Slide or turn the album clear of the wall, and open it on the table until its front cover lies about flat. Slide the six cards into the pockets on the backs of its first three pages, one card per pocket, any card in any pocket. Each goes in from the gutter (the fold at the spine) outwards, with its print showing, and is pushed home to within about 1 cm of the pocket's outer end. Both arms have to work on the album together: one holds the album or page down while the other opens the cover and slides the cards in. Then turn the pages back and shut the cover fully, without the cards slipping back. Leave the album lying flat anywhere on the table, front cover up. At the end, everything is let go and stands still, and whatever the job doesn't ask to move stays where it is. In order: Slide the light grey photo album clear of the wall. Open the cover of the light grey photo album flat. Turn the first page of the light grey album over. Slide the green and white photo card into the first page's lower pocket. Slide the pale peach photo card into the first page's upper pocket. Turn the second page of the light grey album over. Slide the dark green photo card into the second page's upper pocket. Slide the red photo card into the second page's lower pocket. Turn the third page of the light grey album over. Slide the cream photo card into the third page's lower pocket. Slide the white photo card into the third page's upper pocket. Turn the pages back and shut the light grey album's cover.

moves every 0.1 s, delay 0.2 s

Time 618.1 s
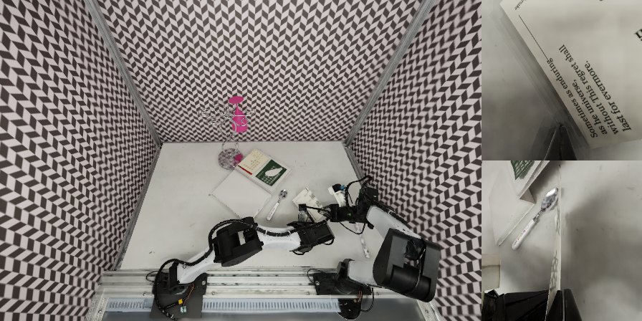C551 R583700341434563541575557533001 L571719330531574560594468490000

R502494504504500499500 L505459503505498492500
R503493507506500498500 L505459503505498492500
R503493508506500498500 L505459503505498492500
R503493508506500498500 L507459503505498491500
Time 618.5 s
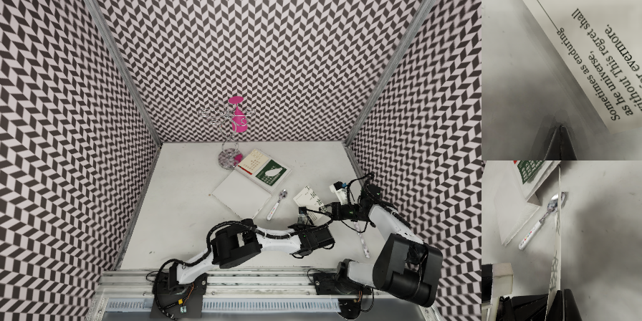C551 R582697340434563540575558532001 L569719328530575559595471490000

R503494507506500498500 L509462504505498491500
R503494507505500498500 L508470505505498492500
R502496505504500499500 L506483505503498495500
R501498503 L505493504502499497500
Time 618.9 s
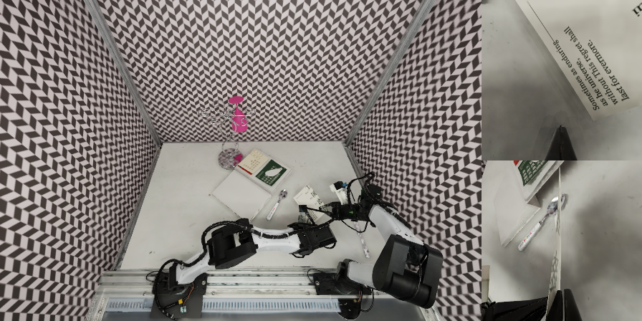C551 R583697341434563542575557533001 L570712327532573560594468490000

L505497502
L505498502
L505498501
L504499501
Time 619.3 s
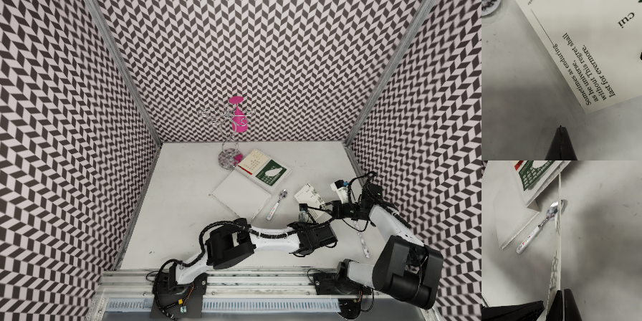C551 R583696342435563544576555535001 L570709328533571562593466490000

L502501501
L500503500
L499504500
L499505500
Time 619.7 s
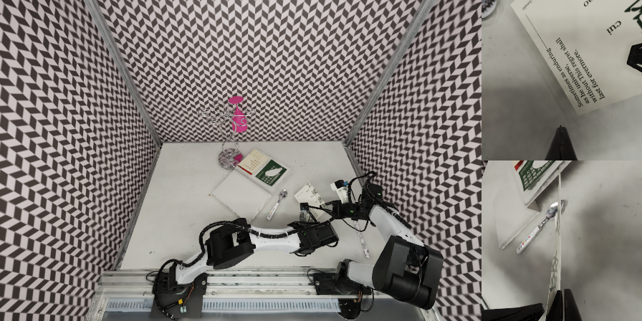C551 R583696342435563544576555535001 L571708328534570563593464490000

L499505500
L499504500
L499504500
L499504500
L493495503502507502500
L488485506505514503500
L477480511507520504514
L472468519508521502508
L477463521508520499506
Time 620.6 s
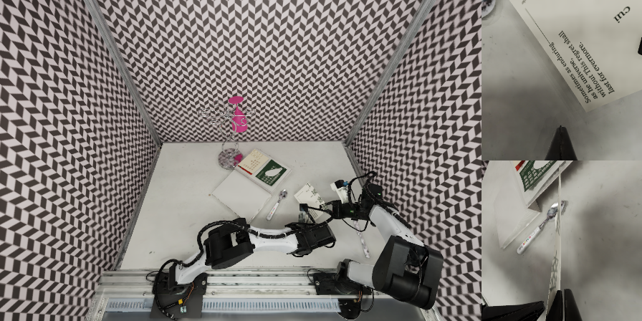C551 R583696343435562544576555535001 L568710328535571561593468483001

R498497500499504503500 L478467520508519498507
R495494500499508507500 L477476517507520499510
R494490501499511511500 L471483517507520500506
R495492503499509509500 L481484512505516499500
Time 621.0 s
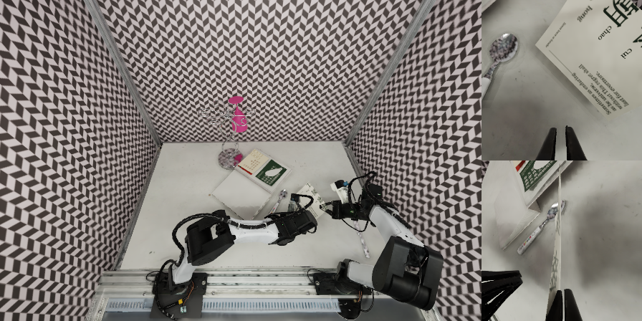C551 R583695342435562544576556534001 L558702336542568560590472468013

R491491506499510510500 L482482512505515498509
R487492507498511511500 L481482513506516498509
R483490507499513512500 L471485515506517499505
R487490508499510510500 L478486512505514498500
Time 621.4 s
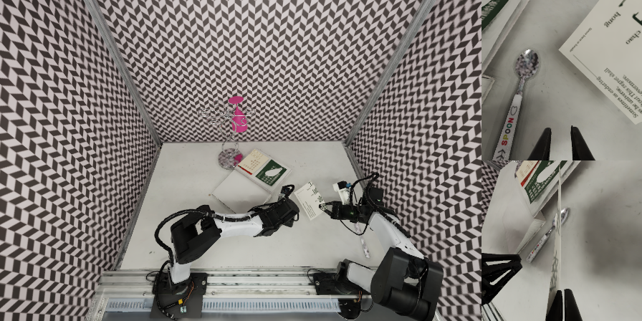C551 R581693342435556551574562526001 L548701342548567557587476456022

R485490511499512510500 L479485512505514498509
R482491512499513511500 L479486511506516498509
R477492511499515512500 L471488513506517499505
R488492514500514508500 L478488511505513498500
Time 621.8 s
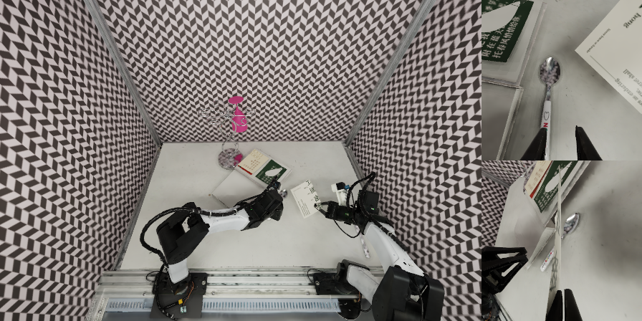C551 R575691342433550555568570519001 L539700348551566555583479448030

R488490518500516508500 L480487511505514497509
R483489520501518509500 L479489510506516497509
R475490518501518510500 L472491511506518498505
R486489519502517508500 L478490509506514498500
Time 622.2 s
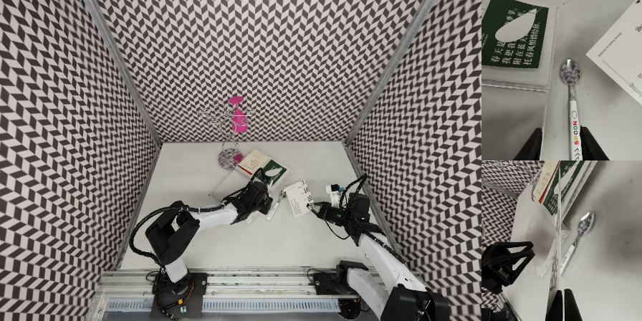C551 R567691341433545559562577512001 L529699354555565552578481441039

R488486523503520509500 L481489508506515498508
R484486524503522510500 L480490508506517498508
R473487521503521511500 L473492510507518498505
R484487521503520510500 L477493507506514498500
